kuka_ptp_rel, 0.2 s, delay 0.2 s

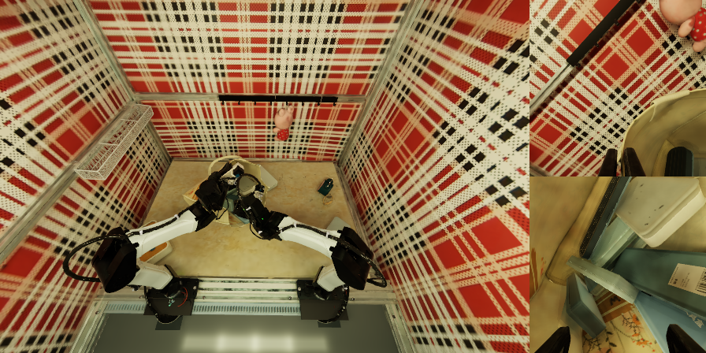R joints 55 86 58 -5 17 58, 295 29 194, 69 48 -54, 6 -78 -62, 68. L joints -40 83 53 35 -33 48, 397 86 338, 99 -14 7, -5 -71 -71, 5. Camera -121 -65 895, 64 0 -77, 1 -100 1

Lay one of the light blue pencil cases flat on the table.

R: PTP_REL {A1 -2.57, A2 2.73, A3 0.91, A4 1.36, A5 -6.88, A6 -7.89}
R: GRIP(67.3)
L: PTP_REL {A1 0.00, A2 -0.04, A3 0.10, A4 -0.14, A5 0.00, A6 0.00}
L: GRIP(0.0)
